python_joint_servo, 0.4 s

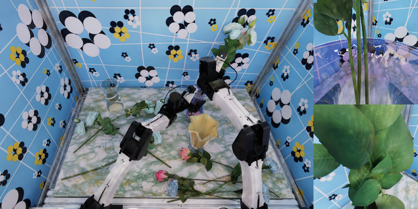R joints 20 126 124 -16 50 25, 605 -230 327, 83 -52 -20, -56 -81 -18, 3. L joints -35 154 123 31 25 0, 554 -166 155, 50 -86 -2, -86 -50 1, 73. Camera -114 67 888, 64 0 -77, 1 -100 0
right.servo_j([0.353, 2.201, 2.170, -0.278, 0.877, 0.432])
right.gripper.move(0.003)
left.servo_j([-0.604, 2.682, 2.142, 0.533, 0.438, -0.007])
left.gripper.move(0.073)

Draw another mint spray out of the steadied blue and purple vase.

right.servo_j([0.350, 2.078, 2.127, -0.152, 0.645, 0.138])
right.gripper.move(0.000)
left.gripper.move(0.059)
